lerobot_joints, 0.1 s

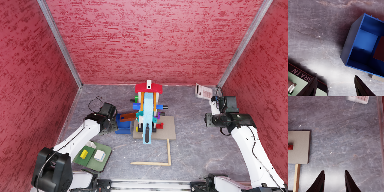R joints -1 66 66 -58 -1 0, 288 -307 225, 52 0 -85, 0 -100 0, 33. L joints -17 78 53 -47 -7 -36, 284 243 113, 35 4 -94, 33 -94 9, 63. Camera -122 37 898, 65 1 -76, 2 -100 1
{"right_j1.pos": -0.5, "right_j2.pos": 66.3, "right_j3.pos": 66.2, "right_j4.pos": -58.0, "right_j5.pos": -0.7, "right_j6.pos": -0.4, "right_grip.pos": 34, "left_j1.pos": -17.0, "left_j2.pos": 77.8, "left_j3.pos": 53.1, "left_j4.pos": -46.6, "left_j5.pos": -7.5, "left_j6.pos": -36.0, "left_grip.pos": 65}

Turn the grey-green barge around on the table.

{"right_j1.pos": -0.5, "right_j2.pos": 66.3, "right_j3.pos": 66.2, "right_j4.pos": -58.0, "right_j5.pos": -0.7, "right_j6.pos": -0.4, "right_grip.pos": 34, "left_j1.pos": -14.8, "left_j2.pos": 73.4, "left_j3.pos": 54.2, "left_j4.pos": -58.1, "left_j5.pos": -5.3, "left_j6.pos": -48.5, "left_grip.pos": 66}
